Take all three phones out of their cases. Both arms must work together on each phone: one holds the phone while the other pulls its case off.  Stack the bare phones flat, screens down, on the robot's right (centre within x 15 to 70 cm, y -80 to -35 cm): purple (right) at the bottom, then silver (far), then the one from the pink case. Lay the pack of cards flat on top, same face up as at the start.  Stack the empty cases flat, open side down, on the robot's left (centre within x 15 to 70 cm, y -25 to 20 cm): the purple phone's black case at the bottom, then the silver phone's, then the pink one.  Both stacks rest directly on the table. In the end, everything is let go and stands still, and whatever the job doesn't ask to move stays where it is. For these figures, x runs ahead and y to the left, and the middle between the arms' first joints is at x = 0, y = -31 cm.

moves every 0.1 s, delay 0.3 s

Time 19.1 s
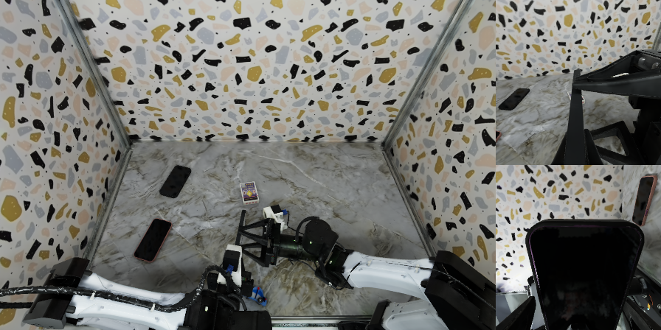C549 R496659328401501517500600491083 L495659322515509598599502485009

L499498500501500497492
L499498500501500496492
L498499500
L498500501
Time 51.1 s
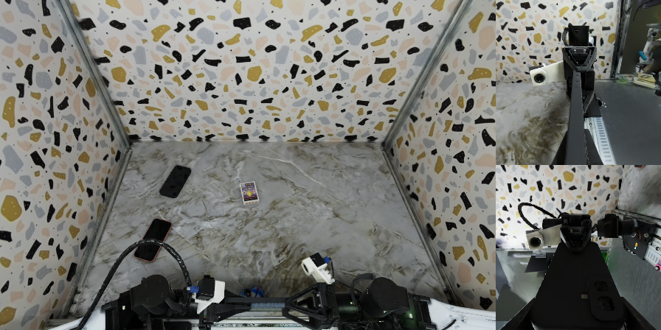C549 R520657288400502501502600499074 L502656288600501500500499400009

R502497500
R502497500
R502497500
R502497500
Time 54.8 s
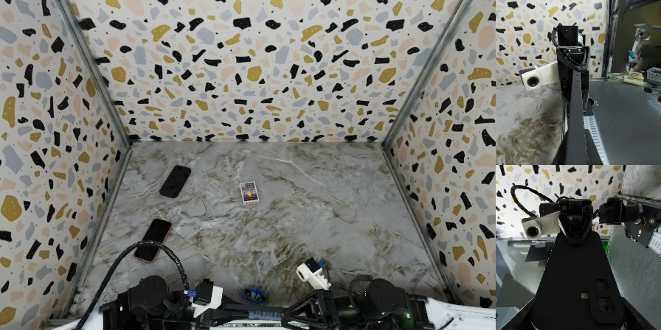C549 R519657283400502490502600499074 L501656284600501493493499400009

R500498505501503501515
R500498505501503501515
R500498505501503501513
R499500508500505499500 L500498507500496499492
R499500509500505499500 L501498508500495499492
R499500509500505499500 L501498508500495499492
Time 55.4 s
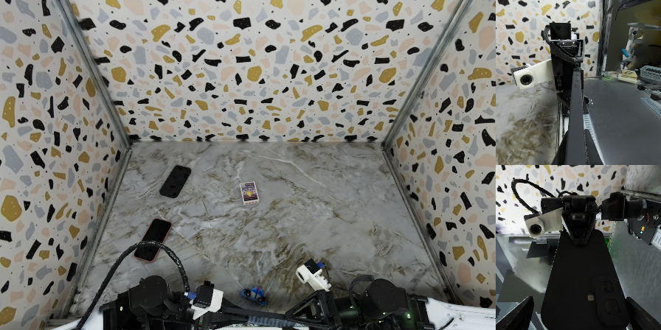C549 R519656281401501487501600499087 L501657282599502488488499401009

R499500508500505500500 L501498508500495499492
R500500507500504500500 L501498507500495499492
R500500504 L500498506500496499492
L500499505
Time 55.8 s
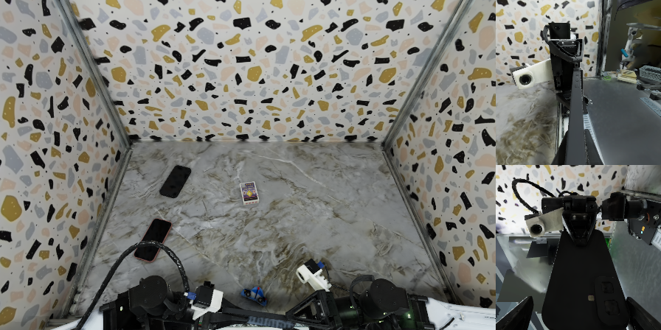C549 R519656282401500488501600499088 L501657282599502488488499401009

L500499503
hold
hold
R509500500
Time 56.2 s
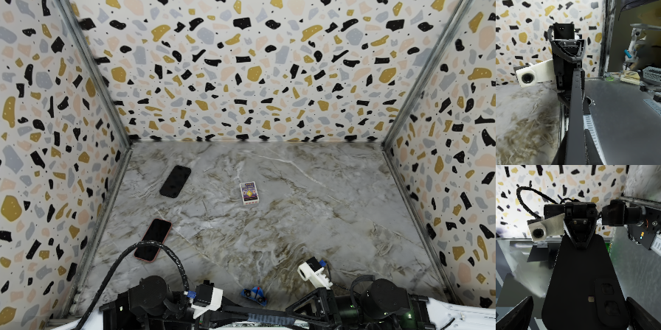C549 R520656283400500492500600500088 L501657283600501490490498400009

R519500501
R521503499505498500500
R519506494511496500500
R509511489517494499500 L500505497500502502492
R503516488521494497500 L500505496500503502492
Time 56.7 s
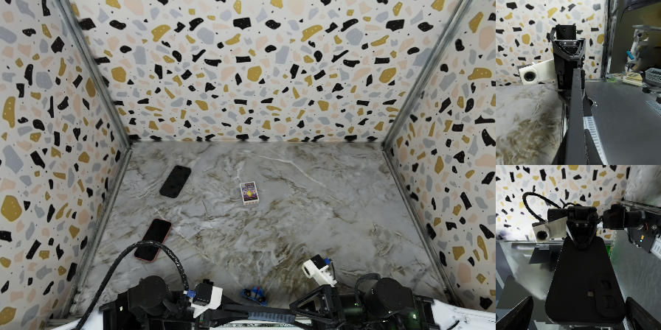C549 R523654285400497495497600501088 L501656284600500492492499400009

R499519488523494497500 L499500494500504500492
R498521488524494497500 L499497494501504499492
R498521488525494498500 L499496494501504498492
R498521487525494498500 L499495494501504498492
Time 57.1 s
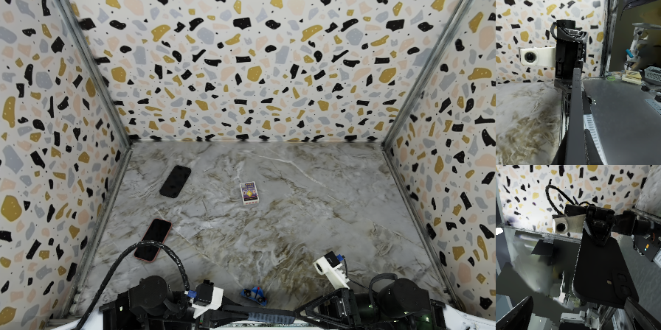C549 R527650284401491493490598518088 L501657284600502491491498400009

R498520487526494499500 L499494494502504497492
R498521487526494499500 L499494494502504497492
R498521487526494500500 L499493494502504497492
R497522487526494499500 L498493493502504497492
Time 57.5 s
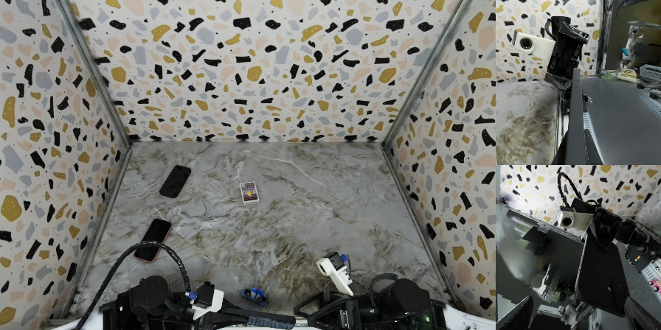C549 R527649282401491490487590542088 L501658282599503488488497401009

R497523487526494499500 L498493493502504497492
R497525487526494499500 L498493493502504497492
R496526487525494498500 L498493493502504496492
R496526487525494498500 L498492493502504496492
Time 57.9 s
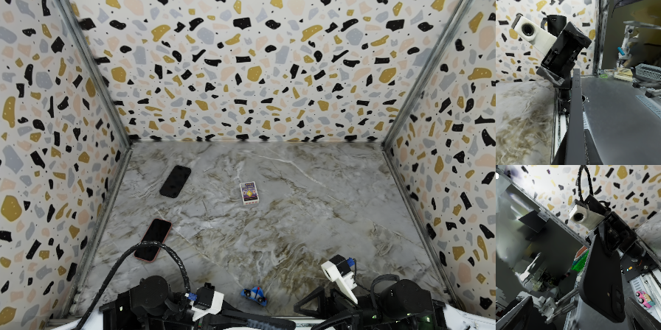C549 R528648280402489485482575564088 L501658281599504485485497401009

R495527487525494498500 L498492493502504496492
R494528487526494497500 L499493492502504496492
R493528487526494497500 L499493492502505496492
R492528486525494497500 L498493492502505496492
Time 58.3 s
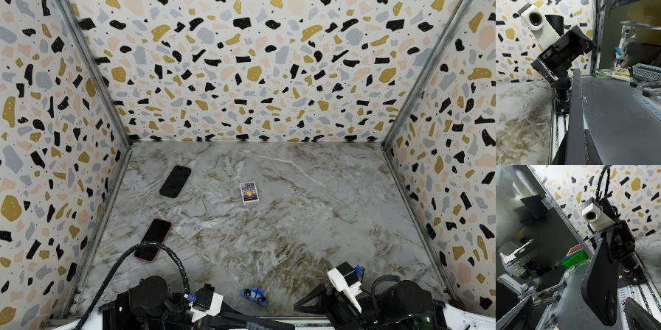C549 R528647277403488481478555581088 L500658280598503483483497402009

R493525486525494498500 L498492492502504496492
R493523487525494499500 L498492492502505496492
R493522488526495499500 L498492493502504496492
R493520488526495499500 L498492493502504496492
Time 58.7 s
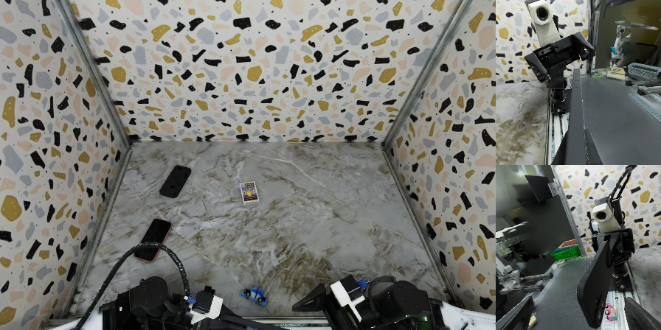C549 R527649274403490476474531592088 L500658278598503479480497402009

R495518489518495498500 L499492494502503496492
R497515492510496497500 L499492495502503496492
R499514494504497497500 L499492496502502496492
R499513494501497496500 L499492497502502496492
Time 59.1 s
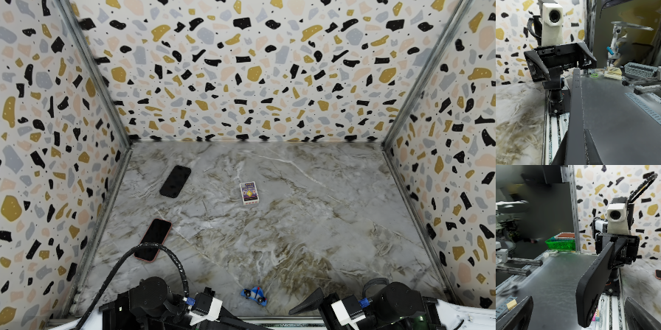C549 R526651271404495471471506596088 L500658277597503477477497403009

R499514495500497495500 L499492497502502496492
R499514496499498495500 L499492497502502496492
R499514496499498495500 L499493498502501496492
R499514497499498495500 L500493499502501496492
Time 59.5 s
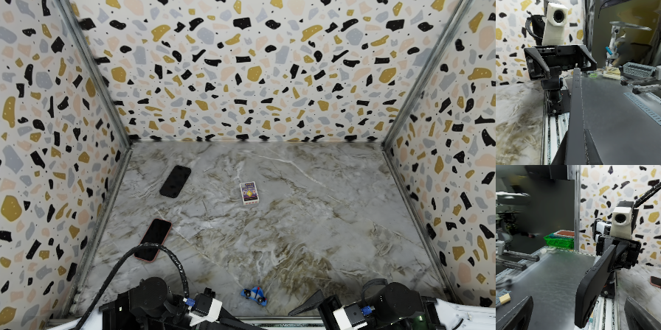C549 R525651270405495470470498595088 L500658276597503476476497403009

R498513499499499495500 L500494500501500497492
R498513500499500495500 L500496500
R499511500499500496500
R500509500499500497500
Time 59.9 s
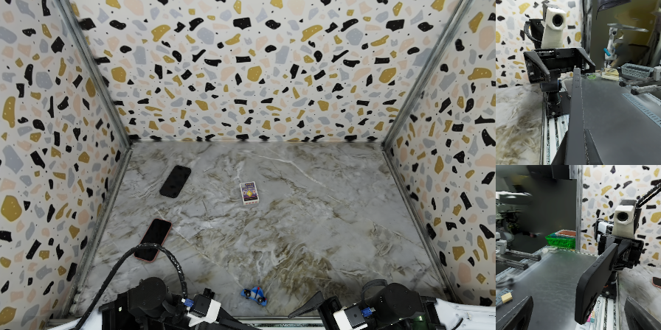C549 R525652270405495469469498595088 L499657276597501475475498403009

R500506500
R500503500
hold
hold
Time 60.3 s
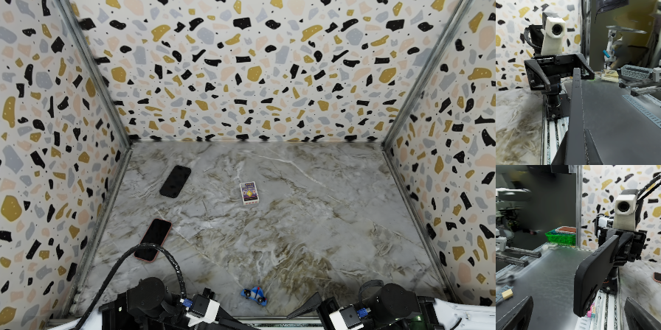C549 R525654270405499469469499595088 L499656276597500474474499403009

hold
hold
hold
R500499500500500501460
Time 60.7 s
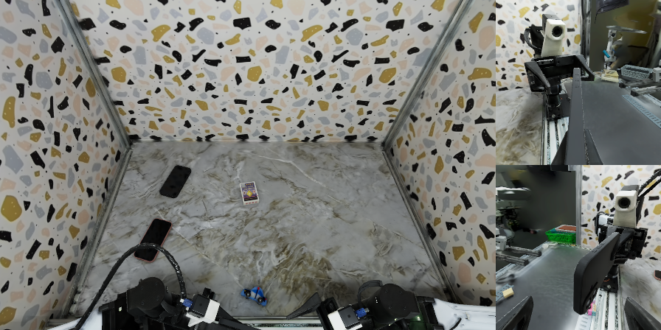C549 R525655270405499469469500595088 L499656276597500474474499403009

R500499500500500501460
R500499500500500501460
R500497500500500501476
R500497500500500501486
R500497500
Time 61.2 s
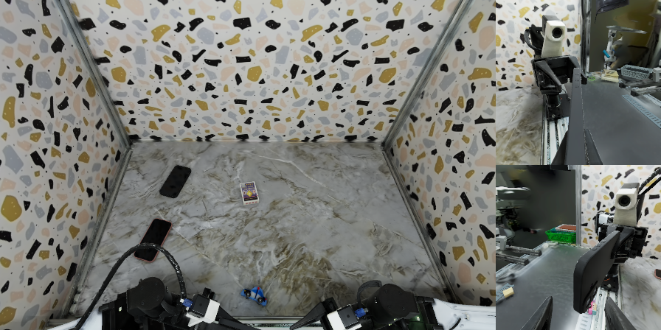C549 R525655270405500469469501595045 L499656276597500474474499403009

R500497500
R500497500
R500497500
R500497500
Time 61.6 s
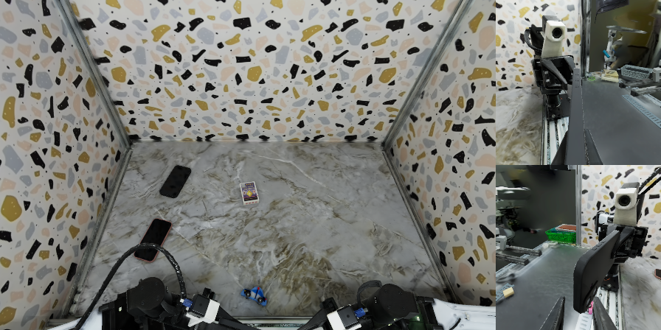C549 R525655270405500469469501595027 L499656276597500474474499403009

R500497500
R500497500
R500498500
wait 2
R498499499
R495499498
R494499498
R492499499
R491498501
R493497501
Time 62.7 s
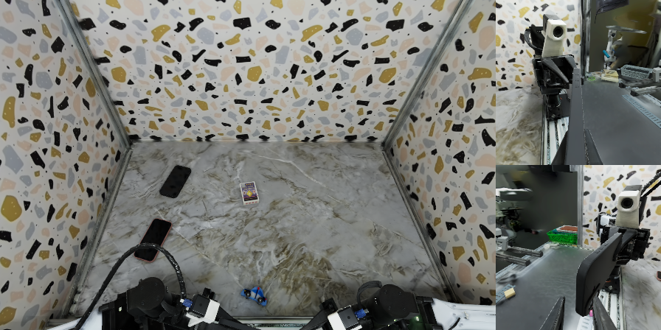C549 R524655269405499467467500595027 L499656276597500474474499403009

R495496502
R498495502
R499495502
R499497502
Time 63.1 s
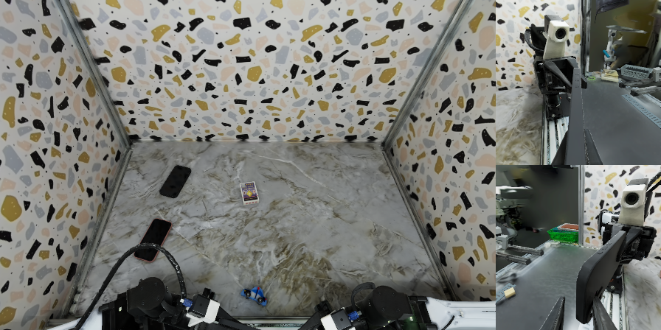C549 R522656268406500467467501594027 L499656276597500474474499403009

R499497502
R499498502
R499498501
R499498501
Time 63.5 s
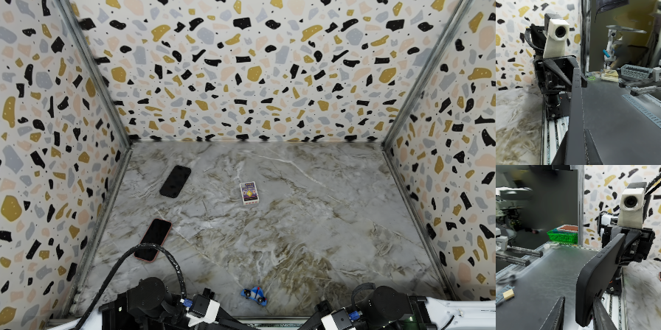C549 R522655268405499468468500595027 L499656276597500474474499403009

R500498500
R500497500
R500497500
R500497500
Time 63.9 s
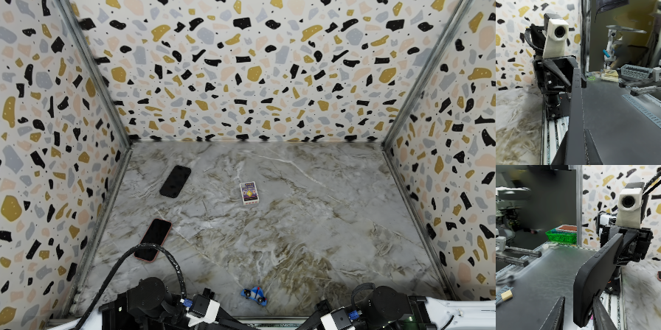C549 R522655269405499469469500595027 L499656276597500474474499403009

hold
hold
hold
hold
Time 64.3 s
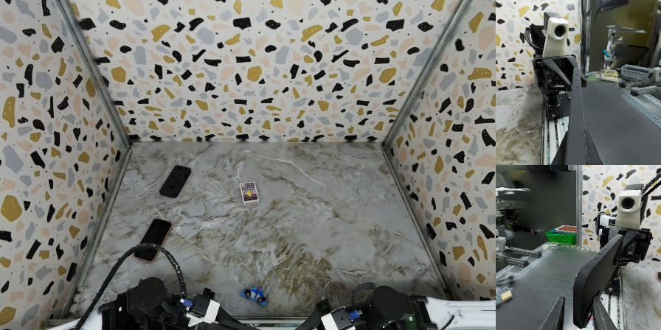C549 R522655269405499469469500595027 L499656276597500474474499403009

hold
R500501500500500500474
R500501500500500500474
R500501500500500500490
R501501500501500500490
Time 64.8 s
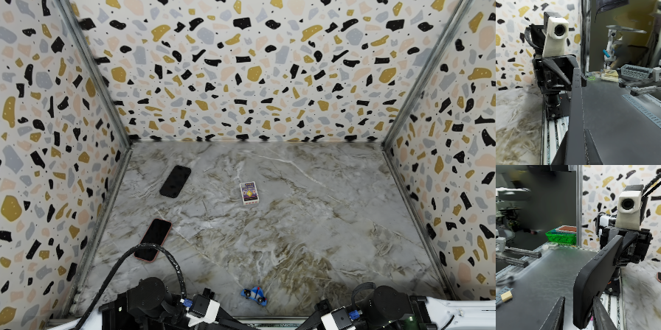C549 R522655269405499469469500595019 L499656275597500474474499403009

R501500500501500500490
R501500499
R500500499
R500501500
hold
L500500501500500500508
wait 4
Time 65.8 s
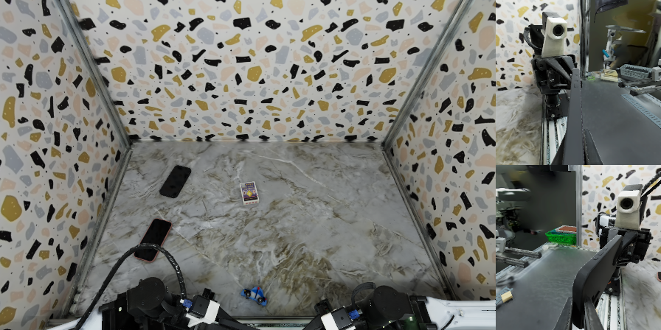C549 R522655269405499469469501595011 L499656275597500474474499403009

hold
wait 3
L501500500500500500490
hold
hold
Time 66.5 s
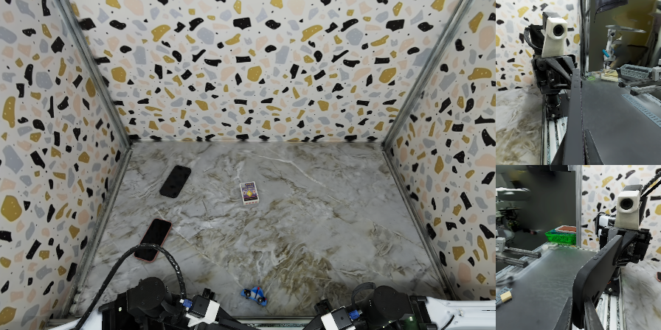C549 R522655269405499469469500595011 L499656275597500474474500403009

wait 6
R500500500500499500514
R500500500500499500510
R500500500500500500507
L499498500
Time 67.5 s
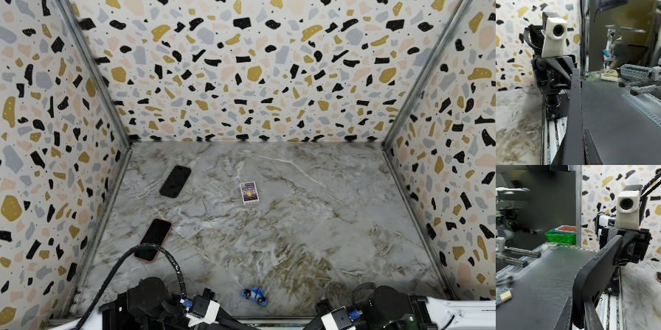C549 R522655269405499469469500595012 L499656275596500474474500404009

L498497499
L498497499
L498497499
L499498499
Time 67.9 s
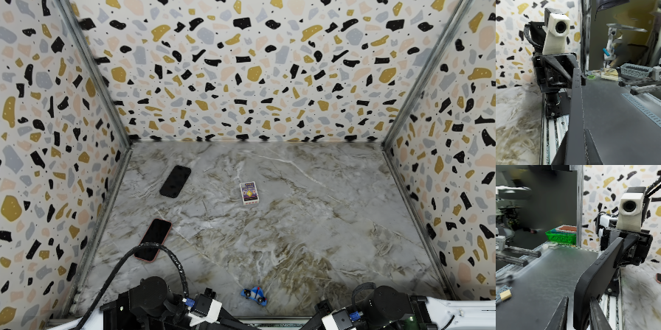C549 R522655268405499468468499595021 L500657276597502474474498403009

hold
hold
hold
R500500500499500500495
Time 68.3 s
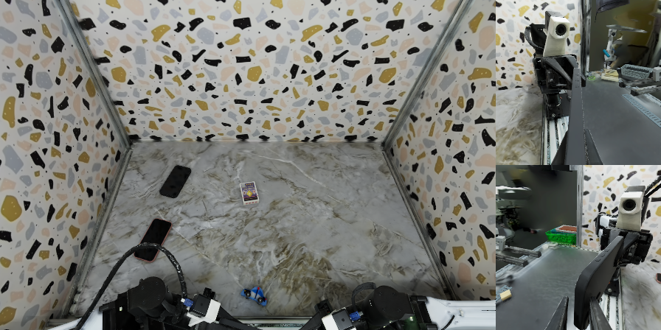C549 R522655268405499468468499595021 L500656276597501474474499403009

R500500500499500500495
R500500500500500500495
R500500500500500500495
R500500500500500500495
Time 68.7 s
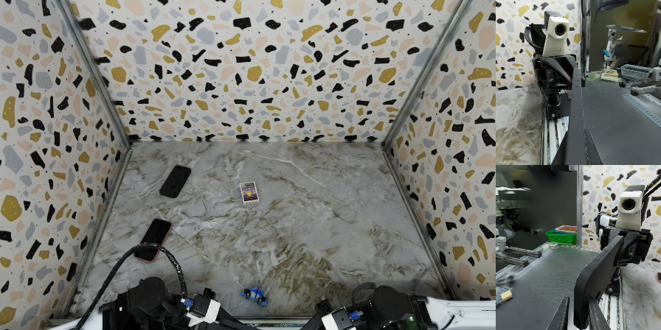C549 R522655268405499468468500595018 L500656276597501474474499403009

R500500500500500500495
R500500500500500500495
R500500500500500500495
R500500500501500500508
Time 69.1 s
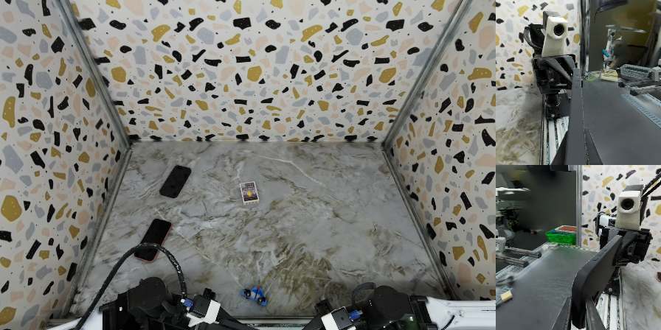C549 R522655269405499469469500595013 L500656275597501474474499403009

hold
hold
hold
hold
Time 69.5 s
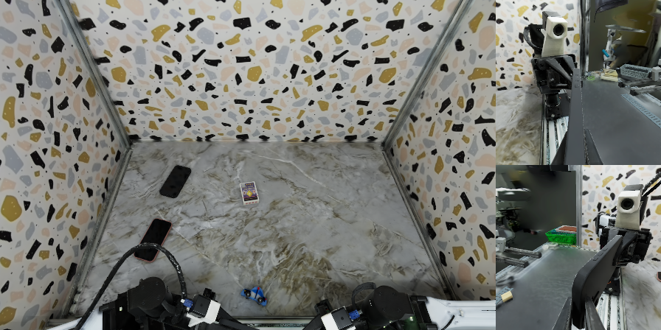C549 R522655269405499469469501595012 L500656275596501474474499404009

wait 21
R500500500500500500506
hold
hold
hold
hold
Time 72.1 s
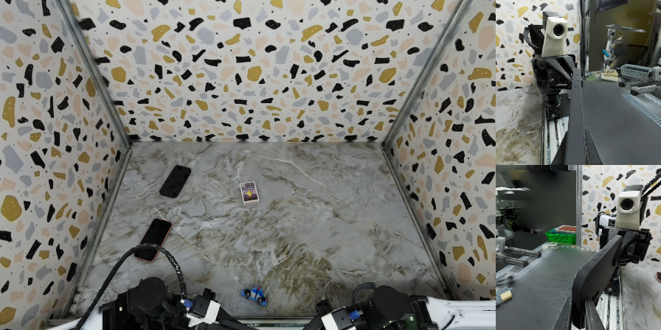C549 R522655269405499469469500595012 L500656275597501474474500403009

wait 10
R500500500500500500504
hold
hold
hold
hold
hold
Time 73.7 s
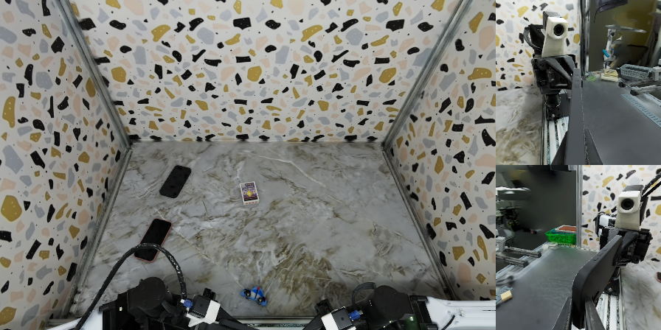C549 R522655269405499469469500595012 L500656275597501474474499403009

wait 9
R500500500500500500490
hold
R500500500500500500492
R500500500500500500495
R500500500500500500495
hold
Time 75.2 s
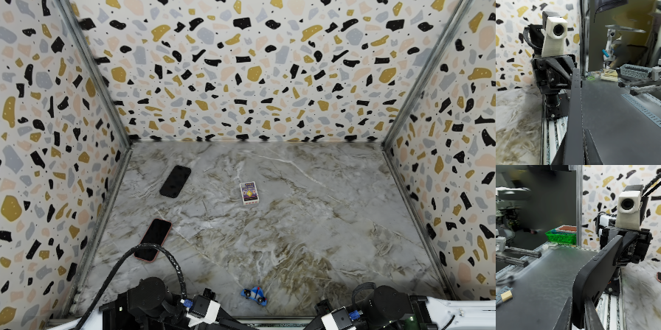C549 R522655269405499469469500595011 L499656275596500474474499404009

hold
hold
hold
hold
hold
hold
hold
hold
hold
R500500500500500500490
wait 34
R500501500500500500528
R500500500500500500528
R500500500499500500520
L499501497
L499501496
L499501496
L499501497
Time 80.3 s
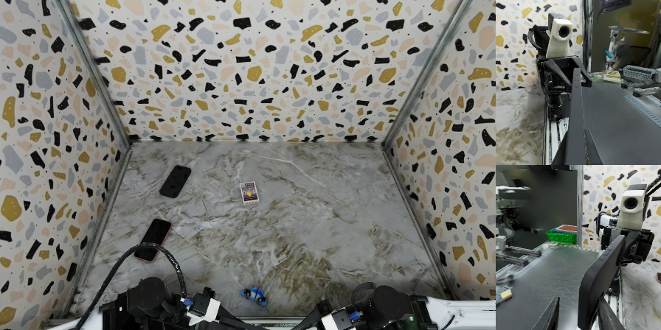C549 R522655268405499468468499595037 L500656276597500476476499403009

L499501498
L499501497
L499501498
hold
hold
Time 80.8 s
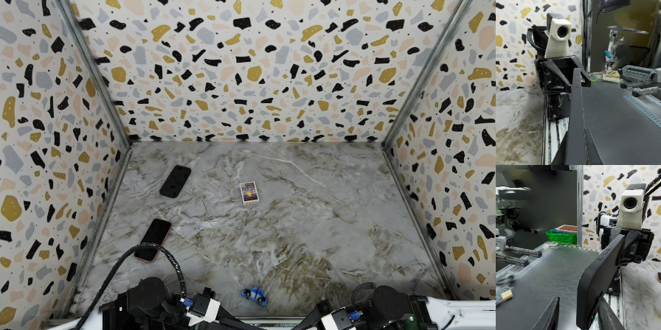C549 R522655268405499468468500595037 L500656276597500475475499403009

hold
hold
hold
R499500500501495501500
